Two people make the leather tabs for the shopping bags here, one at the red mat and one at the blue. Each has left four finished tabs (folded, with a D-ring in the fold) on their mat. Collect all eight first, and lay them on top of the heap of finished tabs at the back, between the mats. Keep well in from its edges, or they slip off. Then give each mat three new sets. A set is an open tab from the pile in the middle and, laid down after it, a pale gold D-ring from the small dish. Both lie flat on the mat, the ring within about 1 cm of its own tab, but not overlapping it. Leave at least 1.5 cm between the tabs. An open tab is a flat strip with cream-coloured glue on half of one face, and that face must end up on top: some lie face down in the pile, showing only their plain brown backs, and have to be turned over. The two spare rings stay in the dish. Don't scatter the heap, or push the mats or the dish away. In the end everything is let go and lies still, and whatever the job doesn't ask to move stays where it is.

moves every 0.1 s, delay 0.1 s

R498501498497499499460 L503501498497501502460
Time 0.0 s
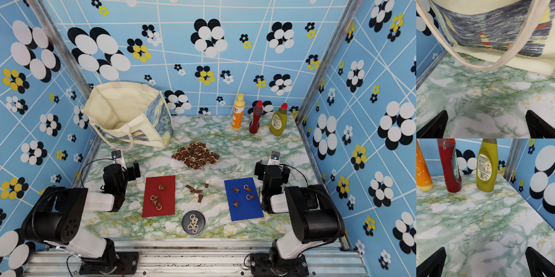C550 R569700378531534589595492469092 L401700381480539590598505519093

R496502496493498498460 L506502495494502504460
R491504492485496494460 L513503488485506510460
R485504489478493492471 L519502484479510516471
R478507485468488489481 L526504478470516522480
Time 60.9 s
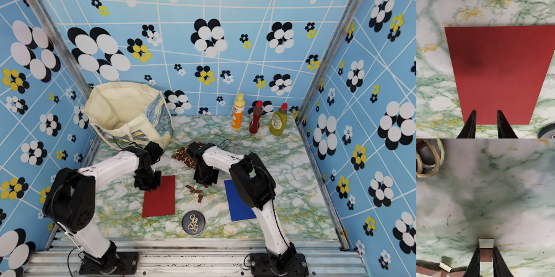C550 R494722362500600498598500479013 L436710351499600498600501508024

R500471500
R500475500
R501480499
R501483499
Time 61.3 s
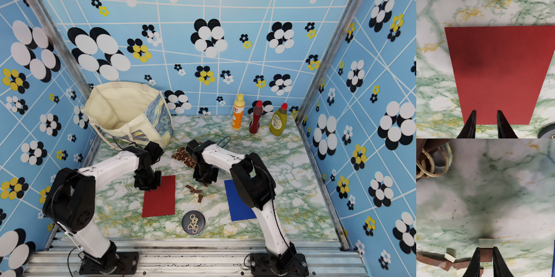C550 R494719362501600497598499479013 L436710351499600498600501508024

R500484500
R499484501
R499484502502500502500
R498484502502500502500
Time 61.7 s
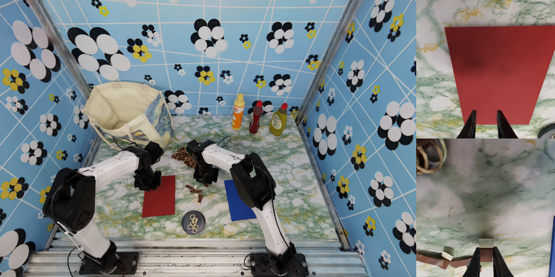C550 R495719362502600496598498480013 L436710351499600498600501508024

R498486502502500502500
R499491502
R500498500
R501502499
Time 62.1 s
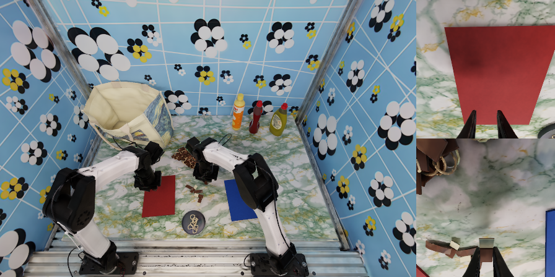C550 R494714362500600499598500480013 L436710351499600498600501508024

R500503499
R500503500
R500503500
R500503500
R500503499
R500503500
R500503500
R500503499
R500502500
R500502500
R500502500
R500502500
R500502500
R500502500
L502500500500503500500
R500501500 L504500500500507500500
R507500498 L509500502500516500500
R513499496500498500500 L513501504500523499500
R532499491500495500500 L521501505500535500500
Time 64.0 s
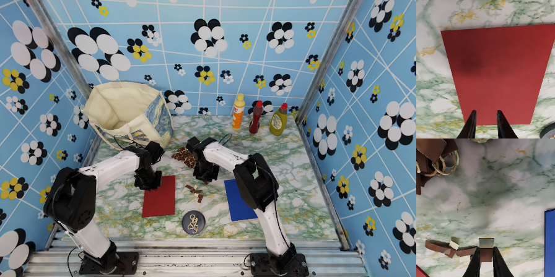C550 R495715362500600498598500480013 L437710352499600498600501501024

R546494487501491501500 L525502504500543500500
R561487486503488502500 L529502505500552500500
R567483488505485504500 L530502505500557500500
R571487487505482504500 L532503507499563500500
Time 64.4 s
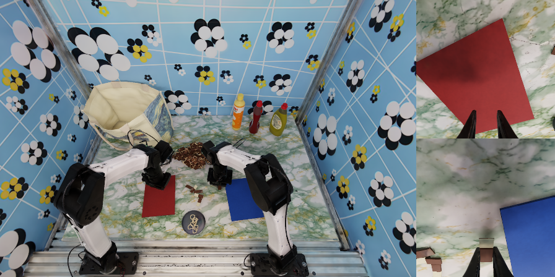C550 R513717356502600494599497485013 L446711355499600499592501460024

R573491486504480503500 L534503506499567500500
R564497487504480503500 L534503505499569501500
R556501488504480502500 L533503503498570501500
R536506492504483502500 L531503502498568502500
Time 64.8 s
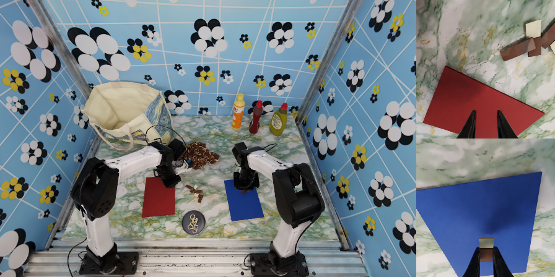C550 R538715351500600495600499497013 L458712359500600501550501413024

R522509496504486501500 L529503502498566502500
R508509501504489501500 L525503500498560502500
R502508502504493501500 L523503498497555502500
R500506503504496501500 L518504497497545501500
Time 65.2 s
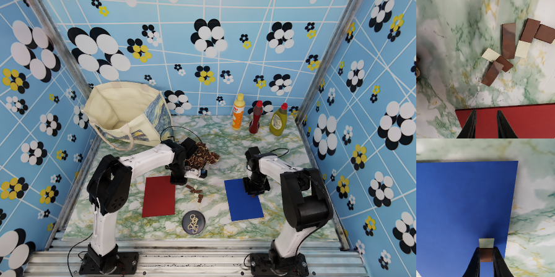C550 R546719348500600496600500508013 L469713362499600503490502400024

R500506502503498501500 L514505496497538501500
R500505500 L508508494496527501500
R500504499 L505510493496519501500
R500503498 L502510493497511501500
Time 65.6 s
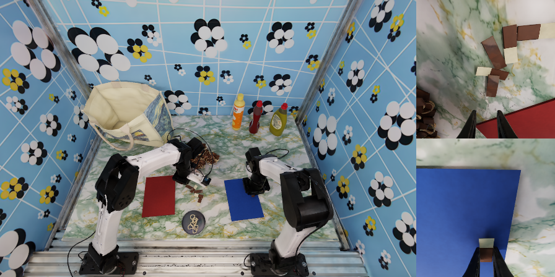C550 R546720350499600499599501511013 L473714362499600503457502410024

R501503498 L502509493497507501500
R501502497 L502507493498504500500
R501502497 L502507493498503500500
R501502497 L501506493498502500500
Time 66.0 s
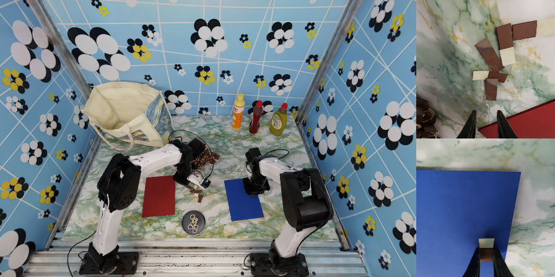C550 R546721350499600500599501511013 L474715362499600502452501412024

L500506492497502500500
L500506492497502501500
L499506491497502501500
L499505492497501501500
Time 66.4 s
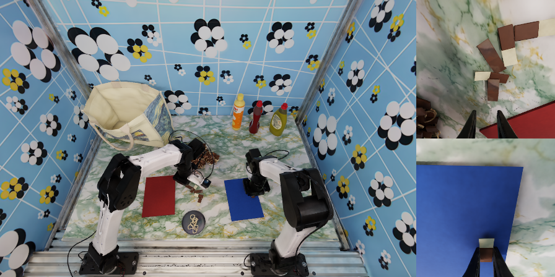C550 R546721349499600499599501511013 L474716362499600503451502413024

L499504494497501500500
L500502497
L500501497
L500501497
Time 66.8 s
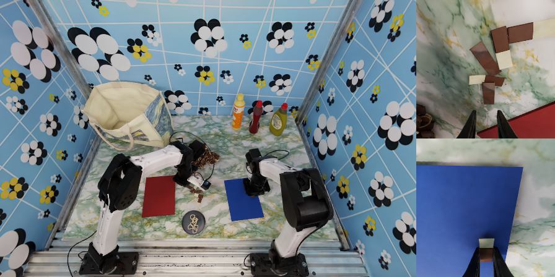C550 R546721349499600499599501511013 L474717361498600501450500413024

L500500498
hold
hold
hold
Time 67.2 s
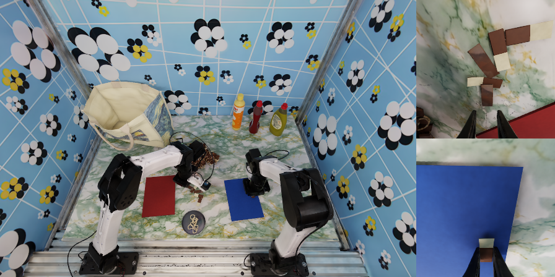C550 R546721349499600499599501511013 L474717361499600500450500413024

hold
R500499500500500500514 L499502500
R500498500500500500511 L499505500500499501500
R500491500500500500506 L500507500
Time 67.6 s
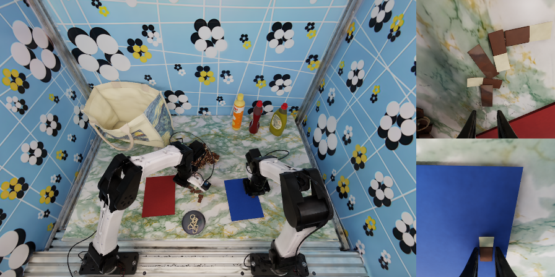C550 R546721349499600499599501511021 L474717360499600500450499413024

R500484500 L499509500500498500500
R500475500 L500506501
R499469503 L501503502
R499474503 L503501504
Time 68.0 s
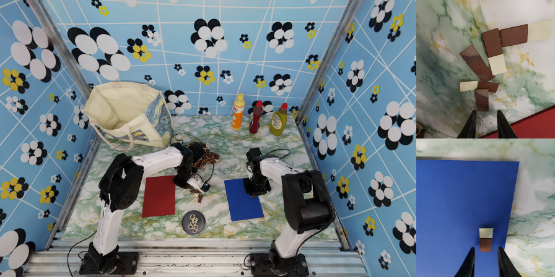C550 R546718348499600499599501511025 L473719359498600498450497413024

R500482501 L502501503
R500491498 L502501503
R500494499 L502501503
R499494502 L502501503
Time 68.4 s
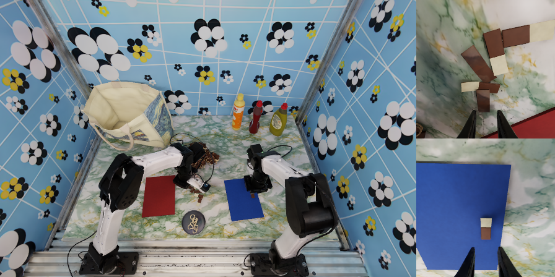C550 R546713348499600499599501511025 L474719360498600499450498413024

R499494504 L501501502
R499494504 L501504501
R499495504 L500507500
R500497502 L500509500
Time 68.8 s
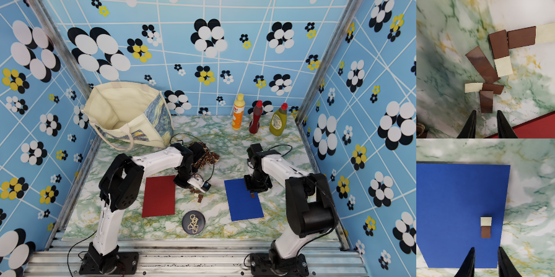C550 R546712349499600499599501511025 L474720360499600500451499413024

L500511500
L500507501
L500504501
hold
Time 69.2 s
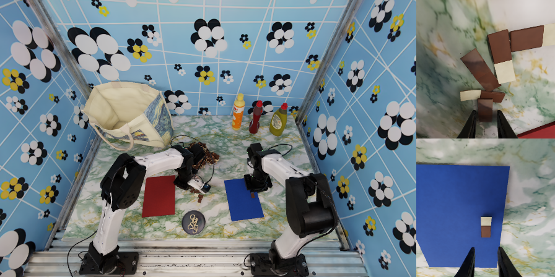C550 R546712349499600499599501511025 L474723360499600499451499413024

hold
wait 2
L501500501500500500485
L500500500500500500485
L500500500500500501493
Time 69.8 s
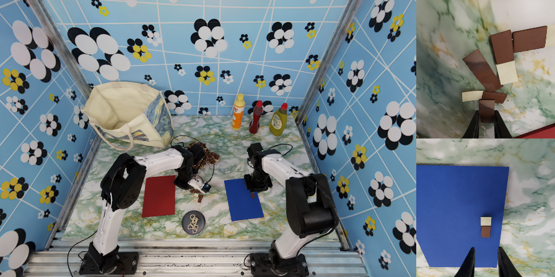C550 R546712349499600499599501511025 L474723360499600500451499413015

hold
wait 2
L499492500500500501506
L499485499
L499478499
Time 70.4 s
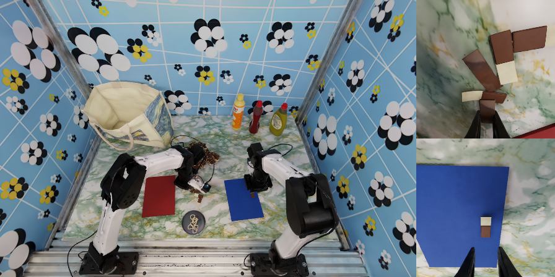C550 R546712349499600499599501511025 L474723360499600499451499413013

L500472499
L500475500
L501478500
L501481501
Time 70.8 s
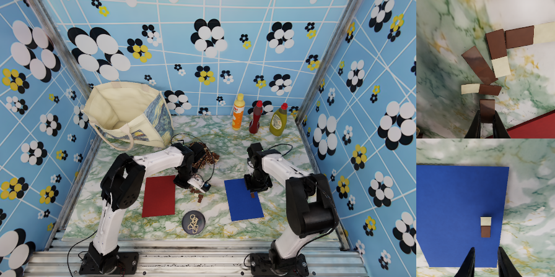C550 R546712349499600499599501511025 L473720359497600497452496412013

L502482502503500498500
L503482503503500498500
L503482503503500498500
L503483503503500498500
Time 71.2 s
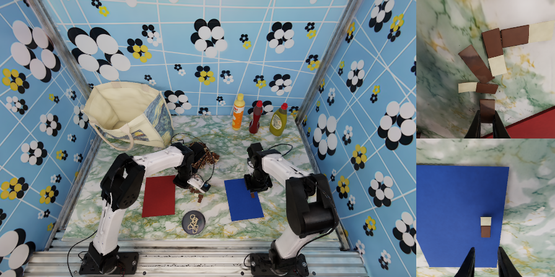C550 R546712349499600499599501511025 L473719359496600497452496412013

L502487502503500498500
L501493501
hold
L499503499
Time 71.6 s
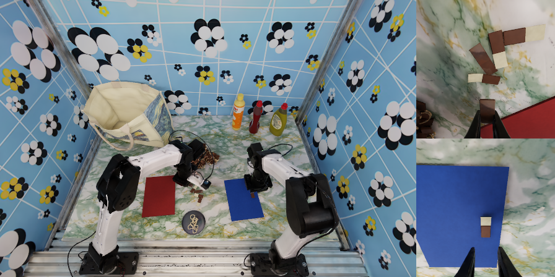C550 R546712349499600499599501511025 L474715360499600500452499412013

L499503499
L499503500
L499503500
L499503500
L499503500
L499503500
L500503499
L500503499
L500503499
L500503499
L500503500
L499503500
L500503500
L500503499
R500499500500500500516 L500501500
R499497500500500500516 L500499500
R496494501500498502508 L501495500500500497500
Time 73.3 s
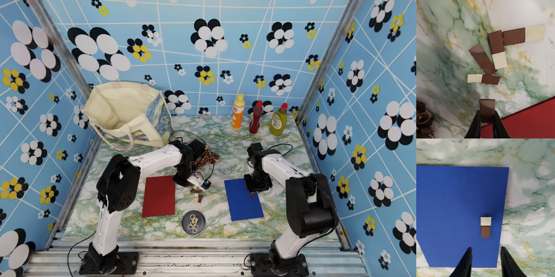C550 R546712349499600499599501511035 L474715360499600500452499412013

R493492501500495505500 L501491501500499495500
R485490502500488512500 L504487502499496485500
R477489502499483519500 L508481504499493476500
R465486504502474527500 L513472509499489463500
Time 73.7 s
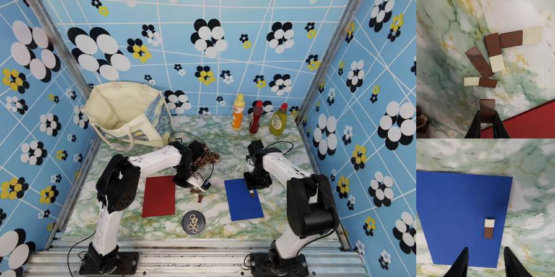C550 R544709351494600502598506517040 L474716358502600498453499412013

R455484506505468534500 L519465514499486454500
R444482508510462541500 L526461516497485445500
R437480511515459547500 L532459517496486439500
R432479514523458551500 L536456518494487435500
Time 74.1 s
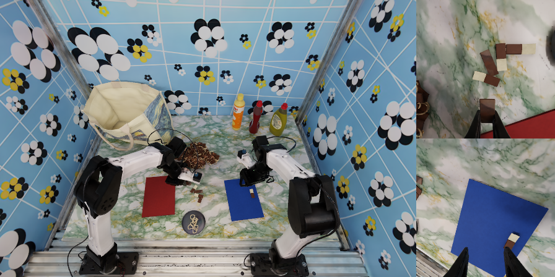C550 R533703355464593503584531545040 L473712360538592496471508405013

R428478515528458554500 L537451519493488432500
R428475515535462555500 L537445519493491433500
R429474513538466556500 L534440520494494434500
R434475511539473553500 L529440519496498441500
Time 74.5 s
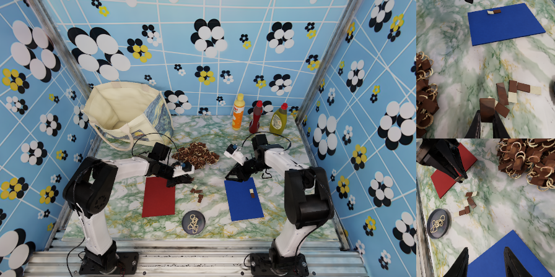C550 R516698361424565504542543580040 L480708362582557498495504400013

R436473510539478550500 L523447517496500447500
R445473509537483544500 L515454512497501456500
R452472510534487540500 L509457509499502463500
R461474506529490533500 L504460505503503472500
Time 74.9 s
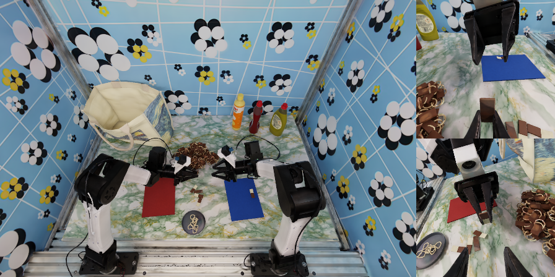C550 R500694365405529506513524596040 L487702366597523501502495400013

R467478500524491529500 L500464502505503479500
R475481493518492522500 L498469500507503486500
R482484489514493517500 L497474500508502492500
R488486487510494512500 L496482501507501495500
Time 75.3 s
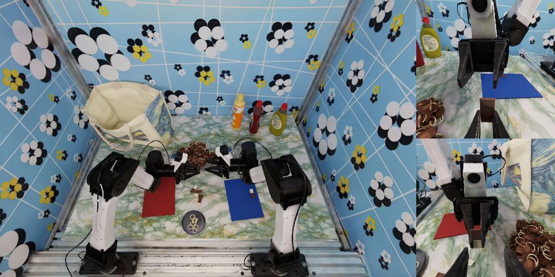C550 R493691370401509506506508599040 L488696367600505500500493400013

R493490487506495507500 L496488501506501497500
R496496488502496503500 L496489501505501497500
R496504489499497501500 L496491501505501498500
R497507489497497500500 L497494501504500498500
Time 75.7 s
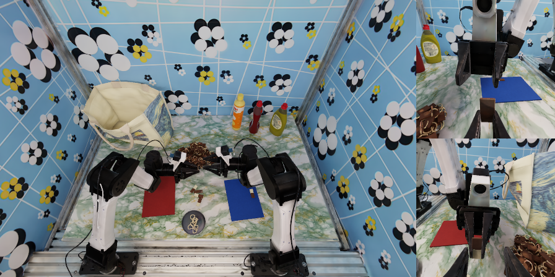C550 R492686369400501504504499600040 L488693367600503499499495400013

R497508489497497500500 L499496501
R497508491497497500500 L500498501
R498507495497498500500
R499506498
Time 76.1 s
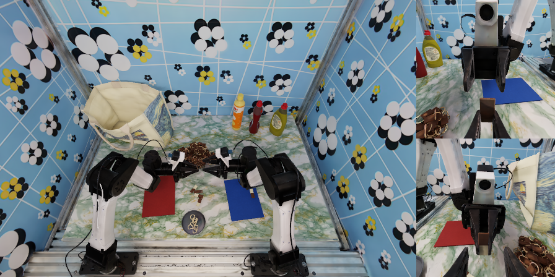C550 R491687367400500501501500600040 L487692367600501499499499400013

R500504500
hold
hold
hold
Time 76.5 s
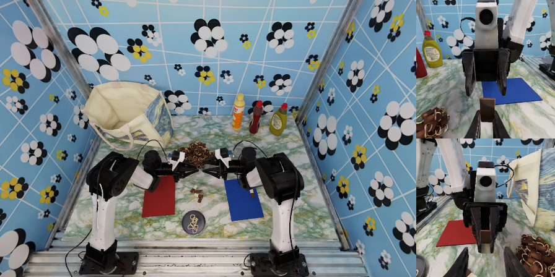C550 R491688366400501501501502600040 L487692367600501499499499400013

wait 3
R499499500
R497498500
R494497499
R491496499
R489496500
R488496502
R488495505
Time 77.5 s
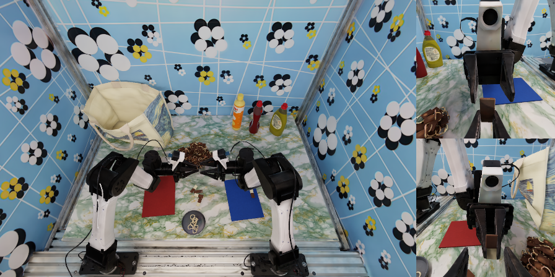C550 R488688364400501498498503600040 L487692367600501499499499400013

R489495507501503500500
R491495508502503500500
R494495509502504500500
R496496509501504500500
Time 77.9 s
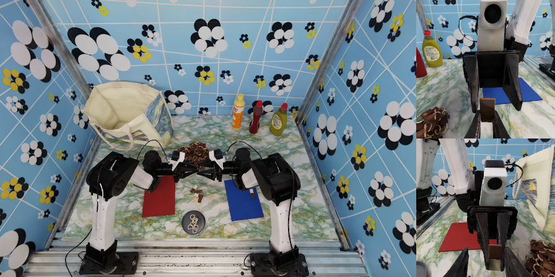C550 R485688364400501497498503600040 L487692367600501499499499400013

R497496508502503500500
R498496508502503500500
R498495507502502500500
R499495507502502501500
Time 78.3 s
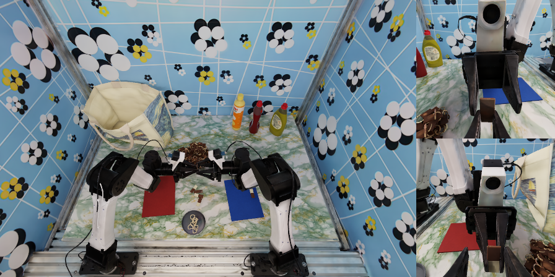C550 R484688364400501498498504600040 L487692367600501499499499400013

R499495507503502501500
R499496505502502501500
R500498503
R500498502
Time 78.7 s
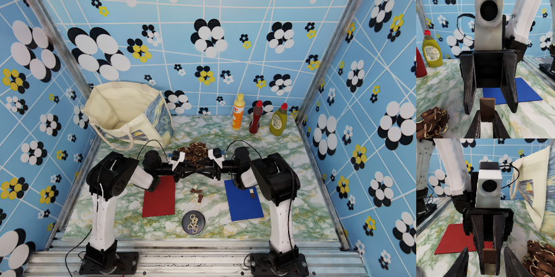C550 R484687366400501500500503600040 L487692367600501499499498400013

hold
hold
hold
hold
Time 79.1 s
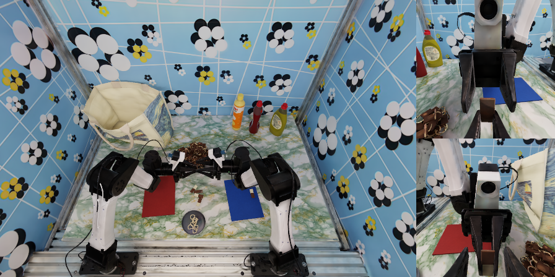C550 R484687366400501500500502600040 L487692367600501499499498400013

hold
hold
R500501500500500499470
R500501500500500499470
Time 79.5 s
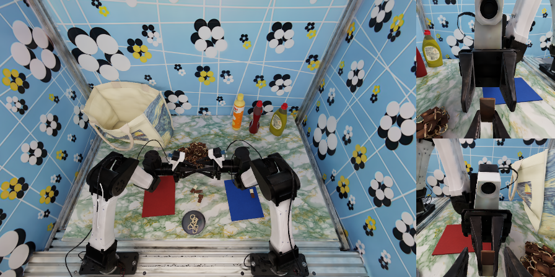C550 R484687366400500500500501600032 L487692367600501499499498400013

R500501500500500500484
hold
hold
hold
R500500499500500500506
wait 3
L500499500500500500514
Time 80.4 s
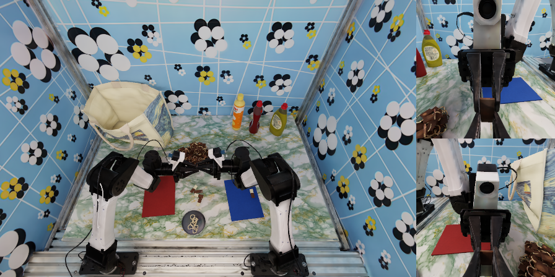C550 R484687366400501501501502600013 L487692367600501499499498400013

L499499500500500500510
L493499500500500500505
L486499500
R501500499 L479501497496500505500
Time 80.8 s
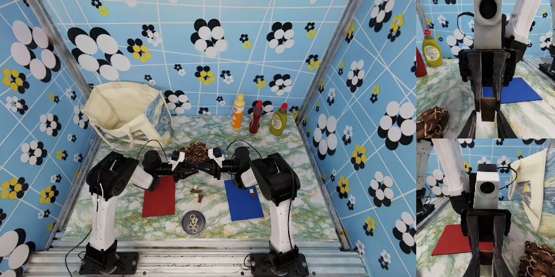C550 R484687366400501501501502600013 L487692368600501499499498400024

R502501499 L476503492493501509500
R510501499499499499500 L483504484488501517500
R519501498 L492505479484501522500
R529504497495500494500 L501515472476499531500
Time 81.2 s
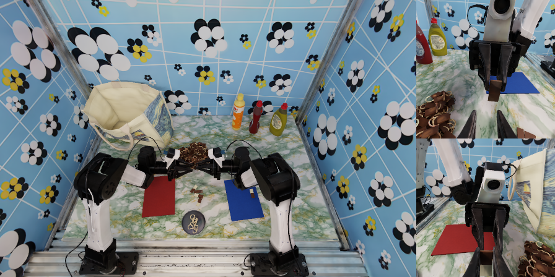C550 R484687366400501501501502600013 L480693369599511502504490401024

R538504497491500490500 L505525470469495538500
R539504494485501483500 L508533463463489546500
R536509489479501477500 L506535458461484552500
R536520484469504469500 L502535458463476555500
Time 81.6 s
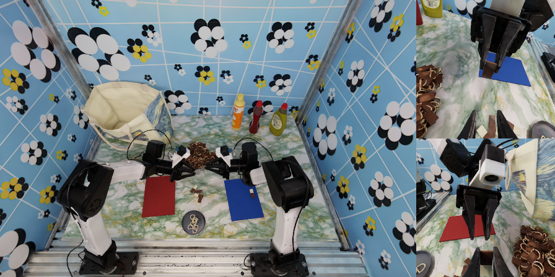C550 R494688367401510503504508600013 L484696363590544501517469406024

R542530478460508461500 L497534461465470557500
R553536474453517452500 L492532464470464556500
R562536469448523444500 L490529468475461555500
R568536464446530439500 L486532472480461552500
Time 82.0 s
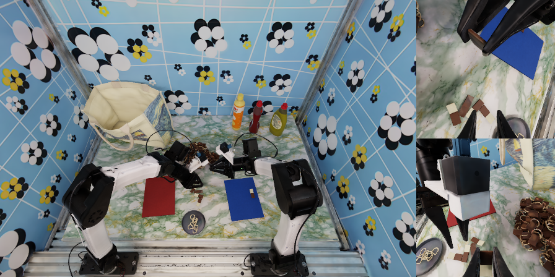C550 R500693367406534505516529594013 L490703353557582500555462426024

R572537460447535437500 L483533473484462549500
R570537460454539440500 L480527476490467542500
R565535464462541445500 L481520479494471535500
R557529470472541451500 L481515485497479525500
